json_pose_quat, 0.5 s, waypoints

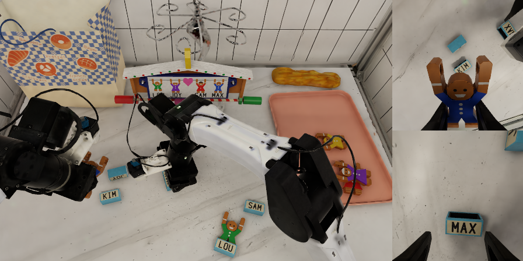R 311 57 43, -11 23 -97, 94 33 -3, 68. L 249 230 159, 28 -10 -95, -35 -94 0, 33. Camera 4 5 714, 56 -1 -83, -1 -100 1
{"right": {"position": [0.311, 0.057, 0.043], "rotation": [0.113, -0.576, -0.807, -0.060], "gripper": 0.068}, "left": {"position": [0.249, 0.230, 0.159], "rotation": [0.024, 0.973, -0.174, 0.150], "gripper": 0.033}}

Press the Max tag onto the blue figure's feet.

{"right": {"position": [0.314, 0.067, 0.019], "rotation": [0.110, -0.590, -0.796, -0.077], "gripper": 0.069}, "left": {"gripper": 0.000}}
